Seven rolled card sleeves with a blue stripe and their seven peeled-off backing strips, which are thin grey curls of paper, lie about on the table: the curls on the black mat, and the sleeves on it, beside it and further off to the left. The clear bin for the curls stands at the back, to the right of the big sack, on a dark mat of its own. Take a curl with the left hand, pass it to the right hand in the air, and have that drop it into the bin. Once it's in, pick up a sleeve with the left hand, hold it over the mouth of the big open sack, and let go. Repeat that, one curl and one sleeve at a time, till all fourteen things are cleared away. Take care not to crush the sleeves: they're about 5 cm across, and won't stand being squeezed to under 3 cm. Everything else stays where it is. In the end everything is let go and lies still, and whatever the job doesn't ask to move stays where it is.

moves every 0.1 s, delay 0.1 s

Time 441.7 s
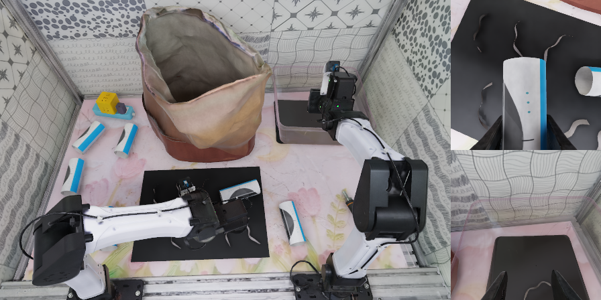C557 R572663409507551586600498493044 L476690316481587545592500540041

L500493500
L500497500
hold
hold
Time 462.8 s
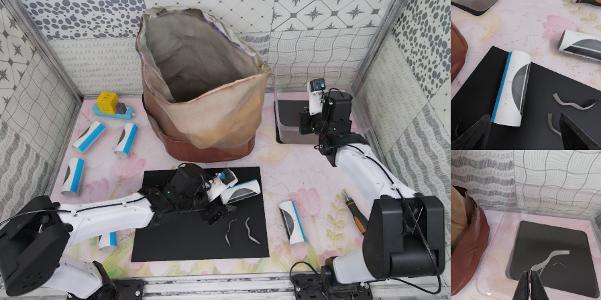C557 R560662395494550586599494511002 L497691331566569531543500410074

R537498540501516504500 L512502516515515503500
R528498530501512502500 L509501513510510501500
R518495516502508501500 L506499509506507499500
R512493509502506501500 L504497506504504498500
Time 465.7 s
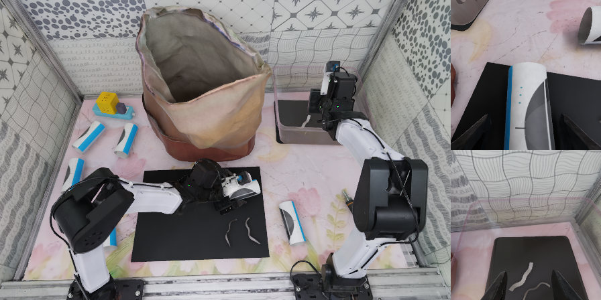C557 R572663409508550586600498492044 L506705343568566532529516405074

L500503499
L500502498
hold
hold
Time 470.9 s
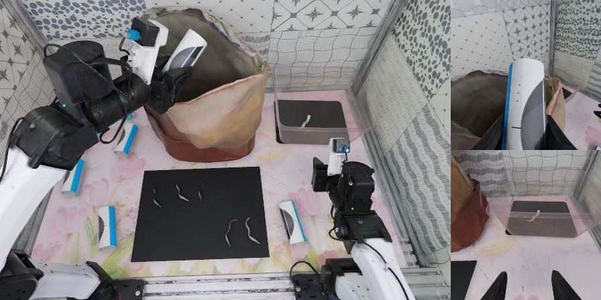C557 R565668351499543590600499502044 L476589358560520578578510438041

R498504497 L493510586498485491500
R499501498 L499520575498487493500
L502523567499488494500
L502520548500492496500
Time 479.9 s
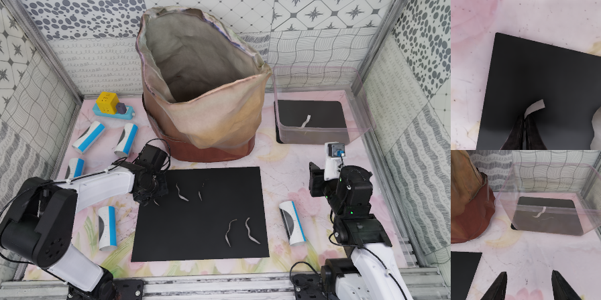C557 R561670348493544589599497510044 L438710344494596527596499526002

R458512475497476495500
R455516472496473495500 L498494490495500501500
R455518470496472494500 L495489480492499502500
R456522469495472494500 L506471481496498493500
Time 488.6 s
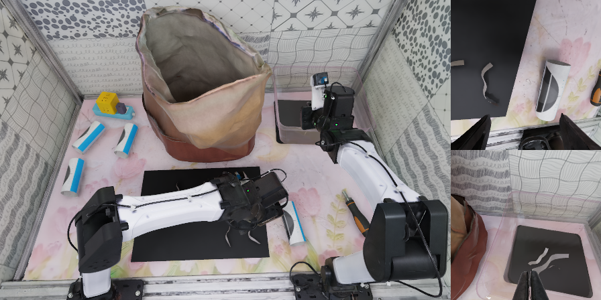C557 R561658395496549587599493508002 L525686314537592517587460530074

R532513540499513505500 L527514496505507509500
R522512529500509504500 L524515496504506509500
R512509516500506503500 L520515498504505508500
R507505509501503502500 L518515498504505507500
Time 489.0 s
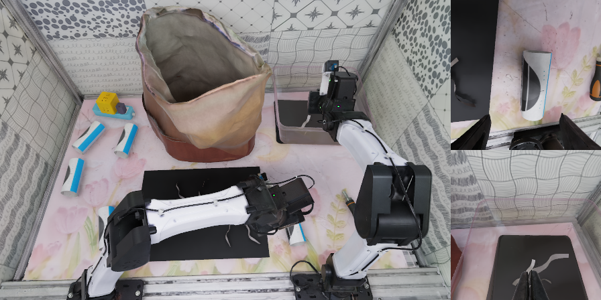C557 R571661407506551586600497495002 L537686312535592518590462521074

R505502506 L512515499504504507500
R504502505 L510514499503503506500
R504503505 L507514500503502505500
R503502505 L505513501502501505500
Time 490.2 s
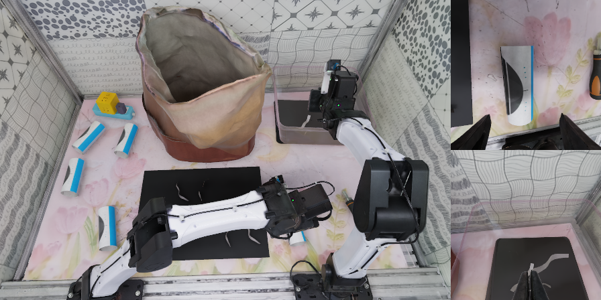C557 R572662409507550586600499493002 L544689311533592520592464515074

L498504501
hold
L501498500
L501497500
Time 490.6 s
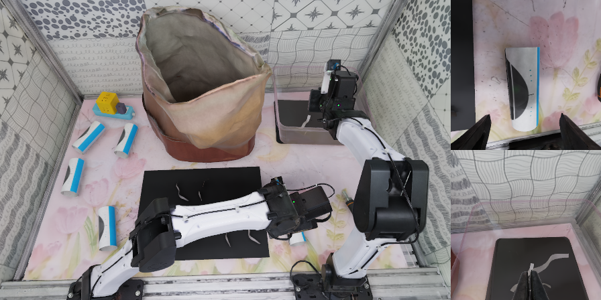C557 R572662410507550586600499493002 L543691311530593520593467515074

L501497500
L501498500
hold
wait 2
R500501499499500499540 L504502502500499498500
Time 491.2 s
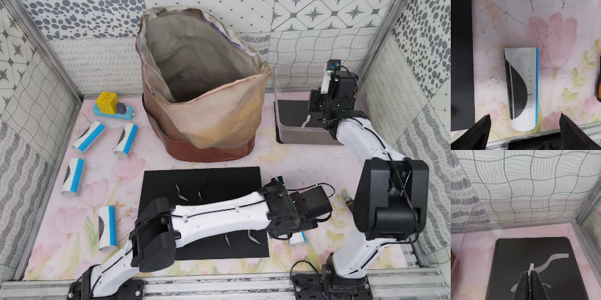C557 R572662410507550586600499493002 L543691311530593520593466515074

R500501499499500499540 L508504505501498497500
R500501499499500500526 L512515509501498496500
L515526513501497496500
R499502499 L511537513500497499500
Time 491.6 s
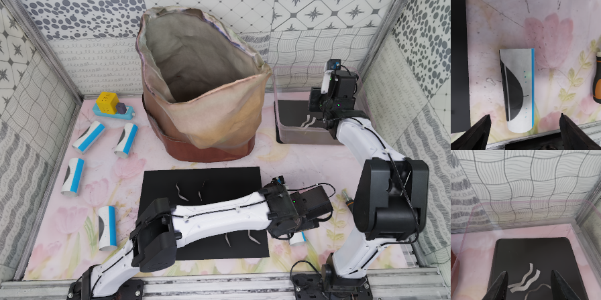C557 R572662410507550586600499493043 L545691312533592521592464515074

R499502499 L506543510499497501500
L500537508499498502500
L497528508499498502500
L497517508
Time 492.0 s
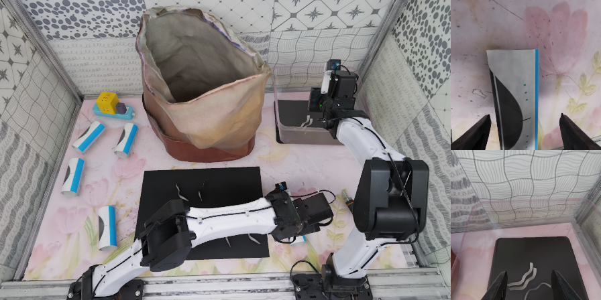C557 R572662409507551586600499493044 L548701312532593521593465515074

L498511508
L496510507
L496511506
L495511506499498502500
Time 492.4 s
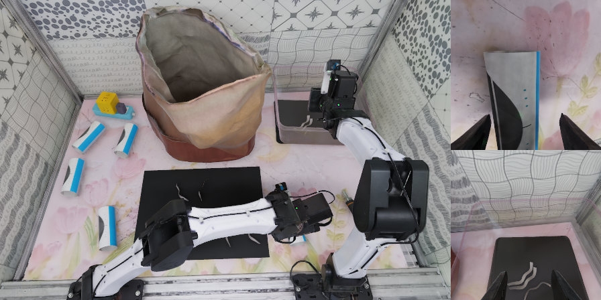C557 R572662409507551586600499493044 L548702313532592521592464515074

L495511506499498502500
L495510505
L496508503
L499503500
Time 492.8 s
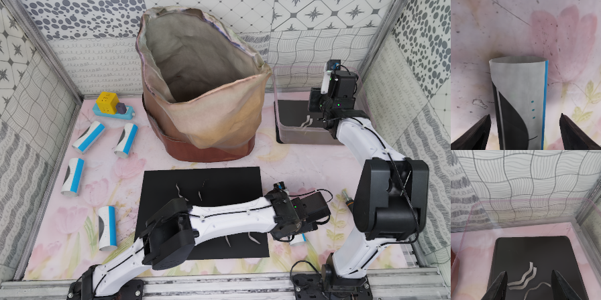C557 R572662409507551586600498493044 L547704314531593521593466516074

hold
L501499499
L501498499
L501499499
L501499499
L501499499
hold
hold
hold
L501499499
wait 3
L501499500500500500465
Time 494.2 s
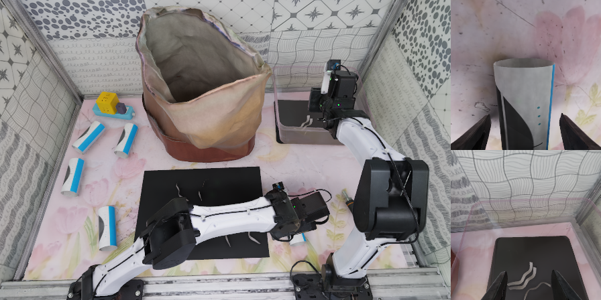C557 R572662409507551586600498493044 L547705315530593521593466517074

L501499500500500500465
L501499500500500500481
hold
hold
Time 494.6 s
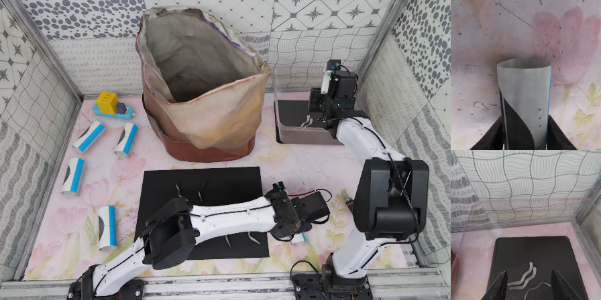C557 R572662409507551586600498493044 L547705315530593521592466517041

hold
L494497498499500502500
L488493496498500504500
L486480496500500504500
L486466496501501503500
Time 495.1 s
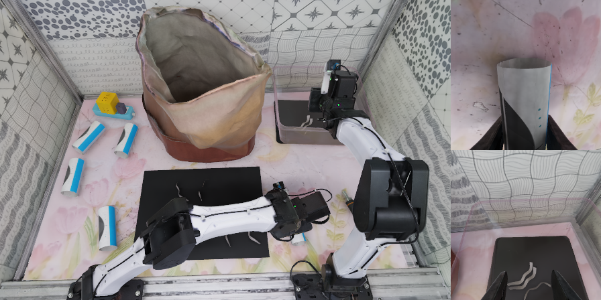C557 R572662409507551586600498493044 L547705315530593521593466517041

L488453499503502500500
L492440504505502497500
L496439505506501494500
L499443506507501493500
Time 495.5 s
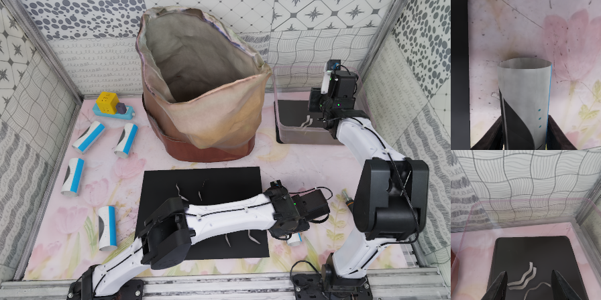C557 R572662409507551586600498493044 L544700314526594520594471517041

L497458504505501495500
L497470503504502497500
L497476502504502497500
L498477502504502497500
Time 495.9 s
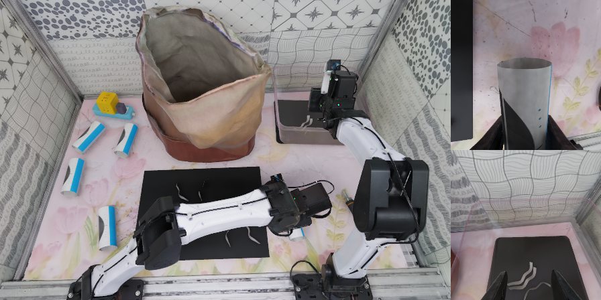C557 R572662409507551586600498493044 L543693315528593522593468516041

L498477502504501497500
L499477502504501497500
L499479502503501497500
L499486501502501498500
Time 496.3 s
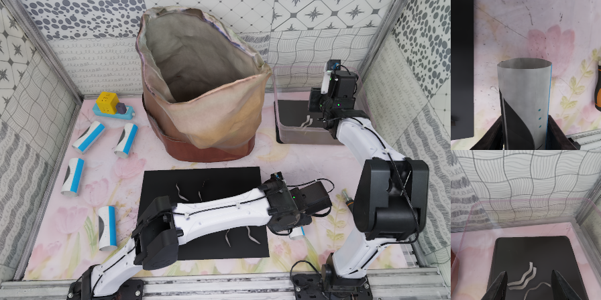C557 R572662409507551586600498493044 L543690315530592524593466515041

L499495499
L499503499
L499506498
L499506499
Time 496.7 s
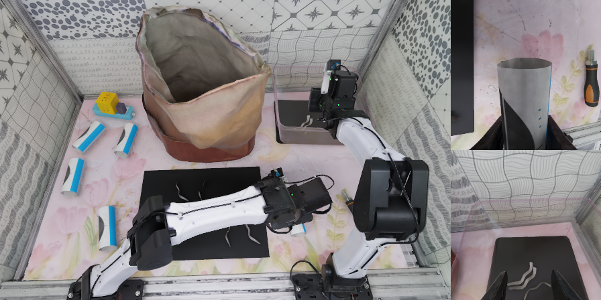C557 R572662409507551586600498493044 L543686316532591525592464514041

L499506499
L499506499
L499505499
L500504500
L501502500
L501502500
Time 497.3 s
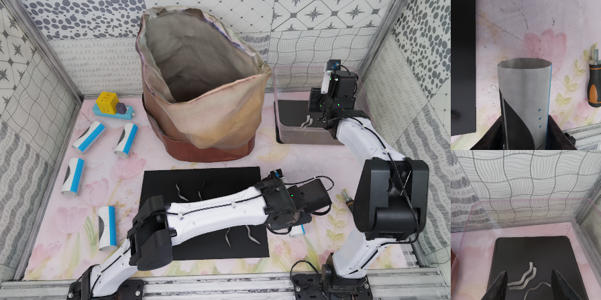C557 R572662409507551586600498493044 L543687315531592525593465514041

L501502500
L501502500
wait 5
L495493503503502502500
L489484507507504504500
R499500494 L482461513512506503500
R497499487501499500500 L478438519517507502500
R494501469501498500500 L475411523521508498500
R492502452500497500500 L473391526524508494500
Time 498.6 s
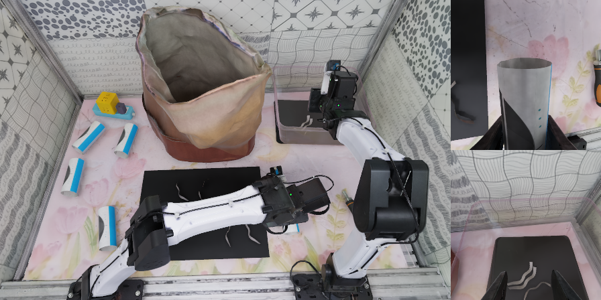C557 R572664408507551585600498493044 L539682317528591530595469505041

R488498435501496500500 L471385527525509492500
R486494427503495499500 L468389526525509493500
R483500421503494500500 L467396526525508494500
R481507420502493500500 L466401528525507494500
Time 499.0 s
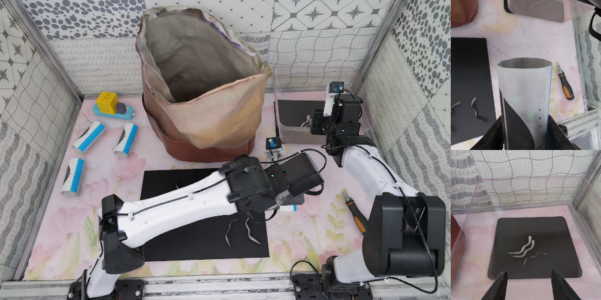C557 R571666388506553585600498494044 L533651322539580546592462488041

R482512422502493500500 L464403529526507493500
R482516423502493499500 L462401529526506492500
R485517434502493499500 L460398530527506490500
R486517445502494499500 L460394531528506488500
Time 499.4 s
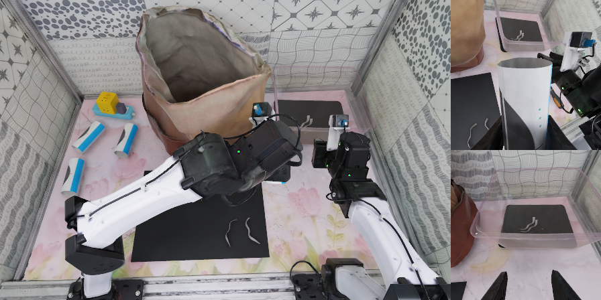C557 R568666363502547588600499498044 L525626329547566558588462472041

R490515463501495499500 L457398534529505488500
R491515473500495499500 L457399537529505488500
R495514484498497499500 L455405542530504488500
R495514490497497499500 L455409546531504489500
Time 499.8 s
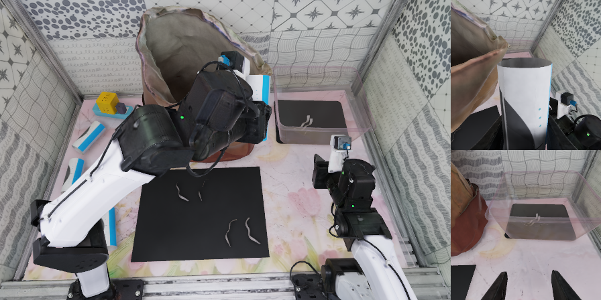C557 R566666352500541591600499500044 L512601340554546571584463460041

R495513493497497499500 L453422552532503493500
R496513494497497499500 L452429556533502495500
R496513494497497499500 L453448561531501500500
R496512494497497499500 L455466563528500504500
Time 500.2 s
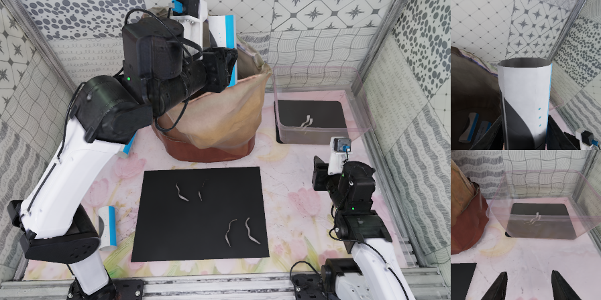C557 R566667352500542591600499501044 L496585361552525582585472454041

R497510495497498500500 L461492561522500508500
R498506497 L466510558518500510500
R498503498 L473522548513501510500
L475523539511501509500
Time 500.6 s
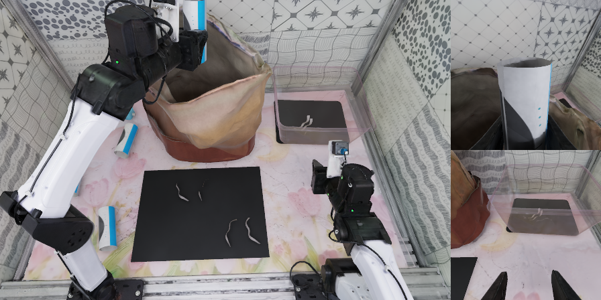C557 R565669350498544590600498503044 L481594384544524587590489458041

L481510524510501505500
L486502515508501503500
L492486505509502499500
L495478500509502497500
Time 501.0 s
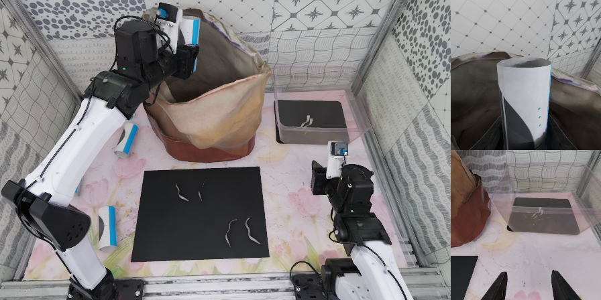C557 R565670350498544590600498503044 L475608394540529587591498459041

L496477498508502497500
L496476497507502497500
L495476497507502496500
L495476497507502496500
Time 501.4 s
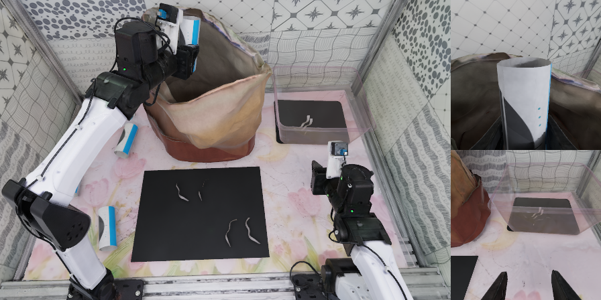C557 R565670350498544590600498503044 L475608394540528587591499458041

L495478497507501497500
L496481496505501497500
L498487496503501498500
L499495498
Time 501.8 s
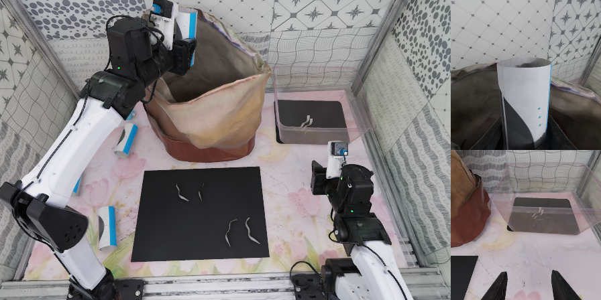C557 R565670350498544590600498503044 L474603394542522588590499457041

hold
L500504501
L500504501
L500504501
L500504501
L500504501
L500504501
L500503501
L501503501
L501503501
L501503501
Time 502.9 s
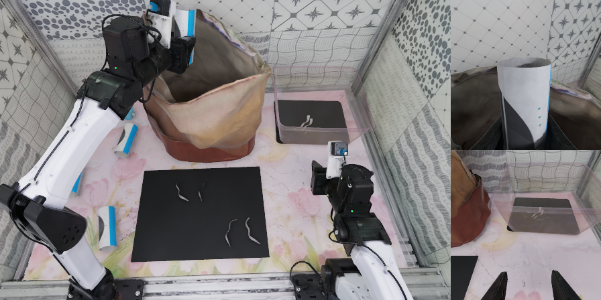C557 R565670350498544590600498503044 L474602394543521588590499456041

L501502501
hold
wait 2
L501501501500499500525
L501501501500499500525
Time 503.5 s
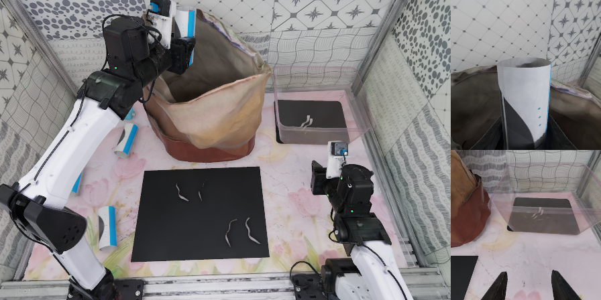C557 R565670350498544590600498503044 L473602393543522588590499456046

L501501501500500500515
hold
hold
hold
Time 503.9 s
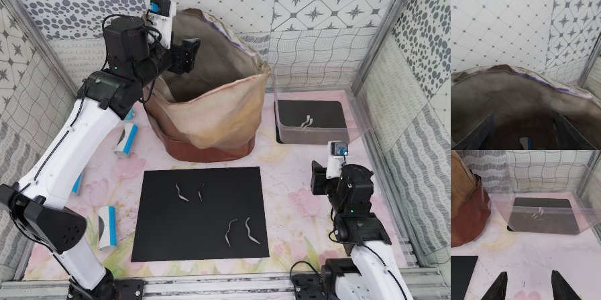C557 R565670350498544590600498503044 L473602393543522588590499456065

hold
hold
L491505495495497499500
L481509490490495498500
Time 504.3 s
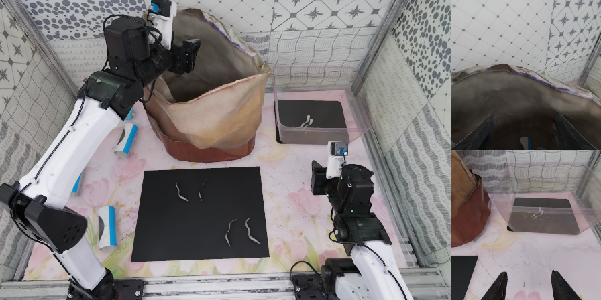C557 R565670350498544590600498503044 L474602394543522588590499456065

L461511477486490496500
L443508465484486494500
L427506450484481493500
L423504441485479492500
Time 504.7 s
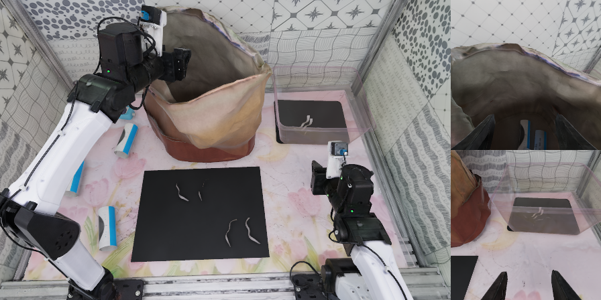C557 R565670350498544590600498503044 L465608389536533587593491465065

L426517438485478493500
L430531440484477494500
L440548444482476495500
L448557448482475495500
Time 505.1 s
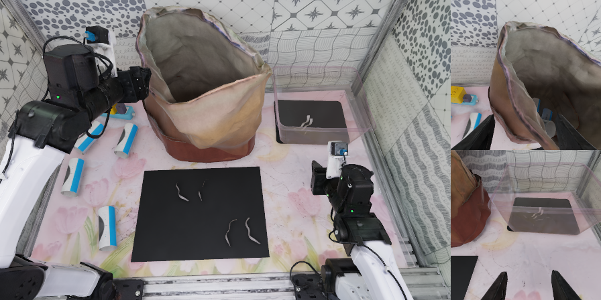C557 R565670350498544590600498503044 L444610369520542589597480487065

L465567454482477496500
L478574460482478496500
L495578466483481497500
L507581470484483497500
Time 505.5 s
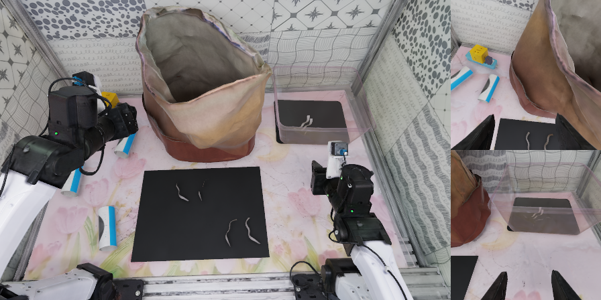C557 R565670350498544590600498503044 L435630355505557582596476511065

L512581473485483497500
L513579475487483497500
L517578479487483498500
L520580482487483499500
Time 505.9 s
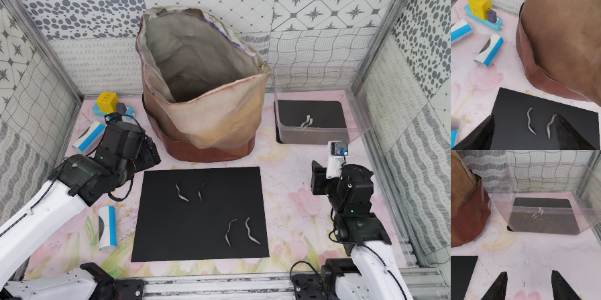C557 R565670350498544590600498503044 L444660346497573568594478528065

L523582485485484502500
L523582486484485504500
L520572491485487506500
L517564495486490508500
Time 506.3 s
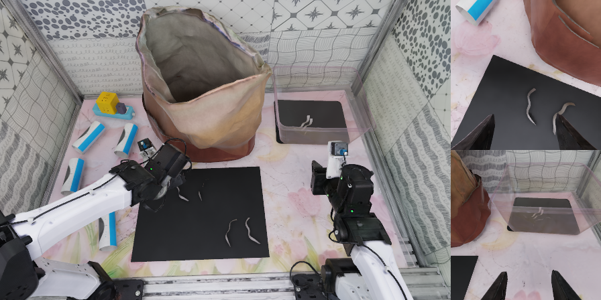C557 R565670350498544590600498503044 L453683343488583554591487539065

L512542500490493507500
L511524505495495505500
L505508502498497502500
L499502498
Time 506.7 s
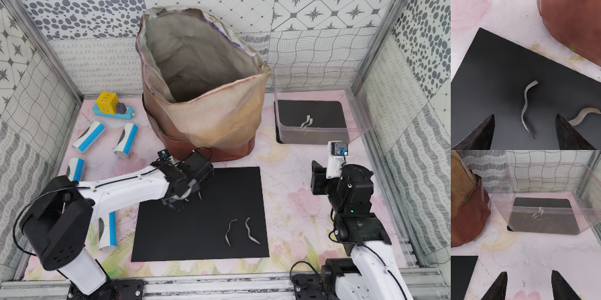C557 R565670350498544590600498503044 L459699344480588543589498546065

L495500495
L494500494498499503500
L494500494498499503500
L494500494498500503500
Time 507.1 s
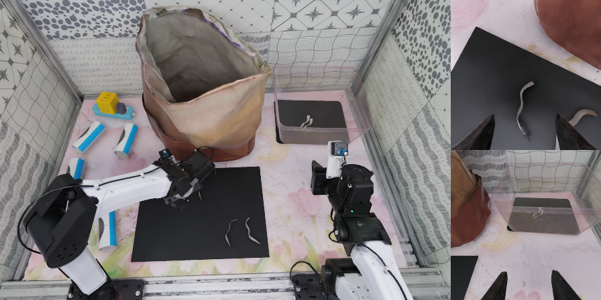C557 R565670350498544590600498503044 L460699344480588544588497547065

L495500495498500503500
L496500496
L497499497
L498499499
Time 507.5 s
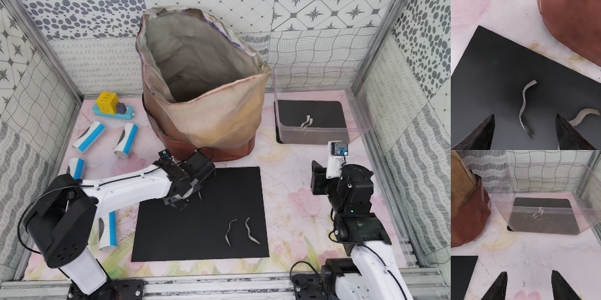C557 R565670350498544590600498503044 L459699343478588542588499547065

hold
hold
hold
hold
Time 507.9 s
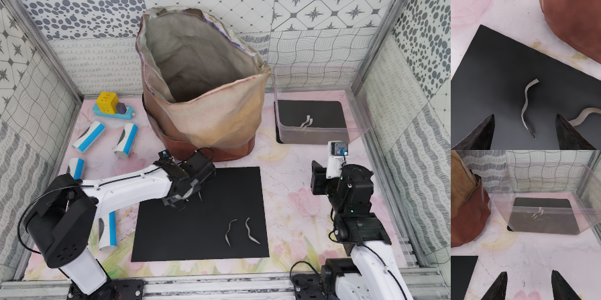C557 R565670350498544590600498503044 L459699343478588542588500547065

L503502507503501498469
L506505513504502497469
L502515515503502497483
L497526516
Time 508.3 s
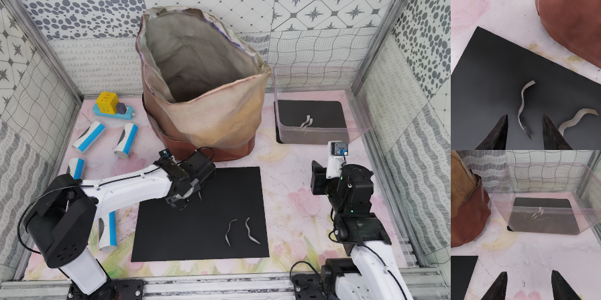C557 R565670350498544590600498503044 L460699344480588544588497547036

L490533511499501502500
L487533506497500503500
L491524502497501502500
L493517500
